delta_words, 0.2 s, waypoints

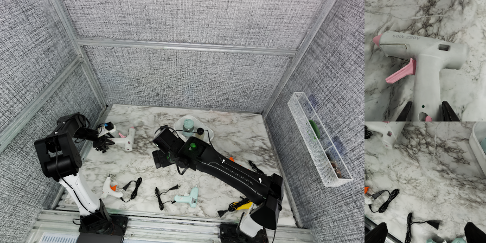R -51 627 350, -32 82 47, 90 11 42, 85. L -365 761 511, 64 73 23, 28 5 -96, 33. Camera 879, 2 76 65, 100 -2 0

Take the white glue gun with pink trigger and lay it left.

R open 1 L right 31 down 35 near 42 tipnear 3 cw 3 tipright 3 close 33
